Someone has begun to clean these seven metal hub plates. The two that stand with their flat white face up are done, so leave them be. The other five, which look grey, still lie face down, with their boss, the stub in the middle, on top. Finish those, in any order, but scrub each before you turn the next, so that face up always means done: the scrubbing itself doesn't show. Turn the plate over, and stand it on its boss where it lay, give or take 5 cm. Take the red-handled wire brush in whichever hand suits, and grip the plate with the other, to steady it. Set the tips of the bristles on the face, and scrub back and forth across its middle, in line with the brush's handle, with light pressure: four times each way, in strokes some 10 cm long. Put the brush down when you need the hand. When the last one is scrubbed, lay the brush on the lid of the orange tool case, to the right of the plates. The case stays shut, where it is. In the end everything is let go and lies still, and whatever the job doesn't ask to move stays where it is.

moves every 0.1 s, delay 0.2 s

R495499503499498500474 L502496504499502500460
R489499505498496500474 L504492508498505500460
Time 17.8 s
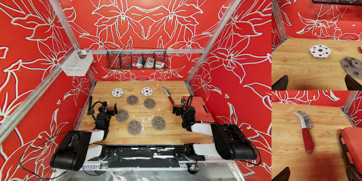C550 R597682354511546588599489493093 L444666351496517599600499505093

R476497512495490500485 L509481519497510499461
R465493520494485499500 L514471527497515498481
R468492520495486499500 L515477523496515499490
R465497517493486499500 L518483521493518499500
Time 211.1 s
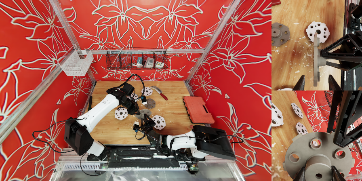C550 R514661321470511595542412523043 L505651324558581497515485402036

hold
hold
hold
hold
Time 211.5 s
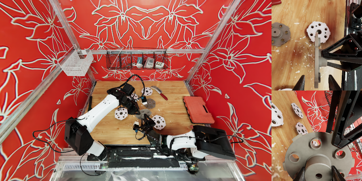C550 R514661321470511595542412523043 L505652324558582498516486402036

hold
L500499500500501500464
L500499500500501500464
L500499500500501500486
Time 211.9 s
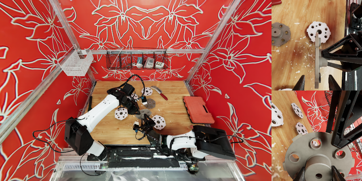C550 R514661321470511595542412523043 L505652324558582498516486402025

hold
hold
hold
hold
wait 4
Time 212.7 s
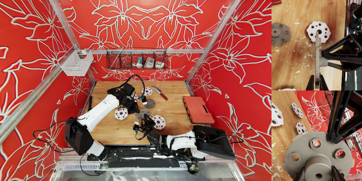C550 R514661321470511595542412523043 L505652325558582498516486402006

hold
R500500500500500500521
R500500500500500500521
R500500500500500500519
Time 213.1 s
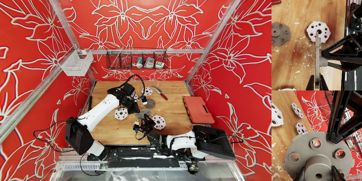C550 R514661321470511595542412523043 L505652324558582497516486402006

R500503500 L501497501
R500504500 L502496502
R500504500 L502497502
R500504495 L502497501
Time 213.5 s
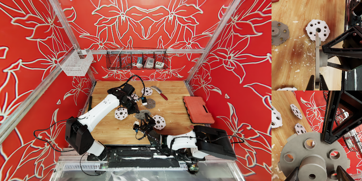C550 R514660321470510595544413523062 L505653324556583496514486402006

R501503490 L502497502
R507502480 L503497502503499499496
R513501472498500500500 L504498502506499501496
R527505481494501503500 L505499503511499504496
R538509495491503505500 L505501502515500506496
R537514503491503504500 L502501502515500506496
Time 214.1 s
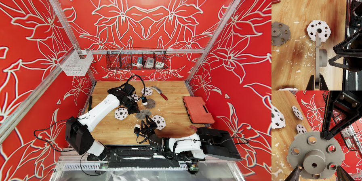C550 R516659315468509594545414524062 L506653325556583498514488402006

R537519509489502504494 L500500504516499507496
R536522511488500504494 L500500507517498507496
R538522513486499506500 L501501507519498508496
R526519508489497504500 L500500507515498506496
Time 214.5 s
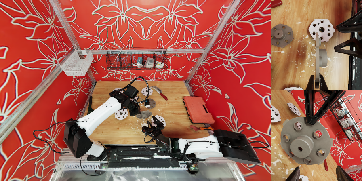C550 R529659316472513595555421527058 L507654324551586507512501401006

R523521507488496504500 L499499508516498506496
R525524507487495504500 L499498510518497506496
R533524510485496506500 L500498510520497507496
R523521506487495504500 L501497509517498505496
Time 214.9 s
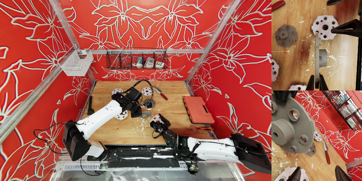C550 R540661321473519594563429532057 L508655324545588517510514401006

R519524506486493504500 L499497510518497505496
R519528508485492504500 L497498510519497506496
R527531512483493505500 L496499509522497507496
R519527518484492507500 L493501504523498507496
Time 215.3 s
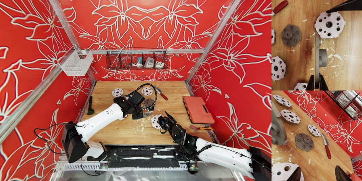C550 R552663326474523594571439535057 L509657323539588527508526404006

R507526522484489508500 L488503502524498507496
R498526525485488508500 L484503501524498507496
R492514531489488510500 L484502501525497507496
R488497539496489513500 L484502502526497506496
